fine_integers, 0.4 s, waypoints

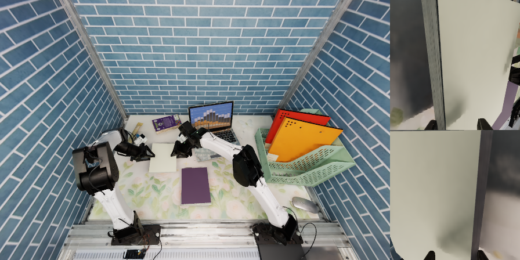R 363 164 75, -8 65 -76, 4 -76 -65, 34. L 346 296 89, 7 -67 -74, 7 -73 68, 32. Camera -55 60 800, 64 -1 -77, -1 -100 1
36269,16409,7488,-24312,-854,857,3438,34603,29562,8880,23976,1136,471,3243

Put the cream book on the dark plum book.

34671,16582,11637,-23570,-1329,-138,3384,32882,25106,11357,23104,721,423,3270
